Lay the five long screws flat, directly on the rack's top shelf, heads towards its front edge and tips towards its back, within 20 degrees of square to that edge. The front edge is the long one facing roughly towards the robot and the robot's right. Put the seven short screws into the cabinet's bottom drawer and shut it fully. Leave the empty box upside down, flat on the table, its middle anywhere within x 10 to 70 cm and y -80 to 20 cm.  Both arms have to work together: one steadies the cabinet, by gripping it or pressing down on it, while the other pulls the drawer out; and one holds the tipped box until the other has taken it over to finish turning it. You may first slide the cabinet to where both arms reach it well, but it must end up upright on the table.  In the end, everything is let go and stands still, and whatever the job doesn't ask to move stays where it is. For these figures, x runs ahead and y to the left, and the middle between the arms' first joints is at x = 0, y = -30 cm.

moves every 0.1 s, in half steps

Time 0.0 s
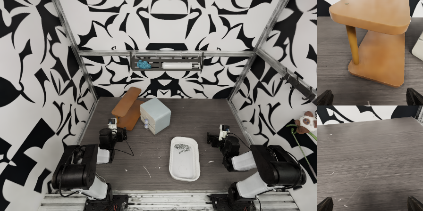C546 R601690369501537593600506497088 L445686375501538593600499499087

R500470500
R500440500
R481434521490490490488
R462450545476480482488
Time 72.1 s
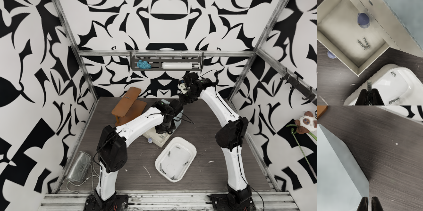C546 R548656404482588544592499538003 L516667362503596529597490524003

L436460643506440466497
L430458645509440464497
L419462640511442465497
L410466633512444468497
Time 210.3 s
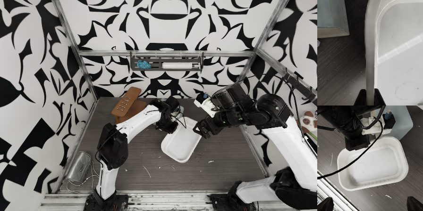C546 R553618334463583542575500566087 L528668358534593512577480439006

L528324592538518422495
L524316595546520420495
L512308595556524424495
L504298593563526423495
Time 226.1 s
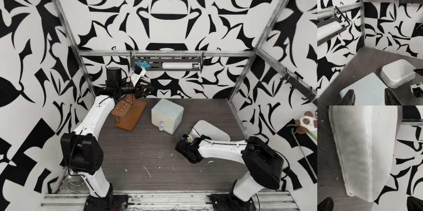C546 R579684347558552562536415538087 L500612388591518538538499408034

R502504497
R502504497
R501502498
R501502498
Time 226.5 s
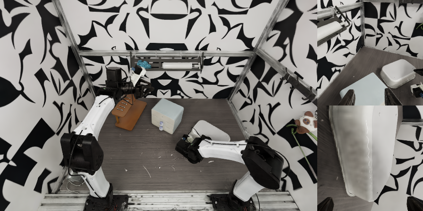C546 R579684347558552562536415538087 L500612388591518538538499408034

hold
hold
hold
hold
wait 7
done
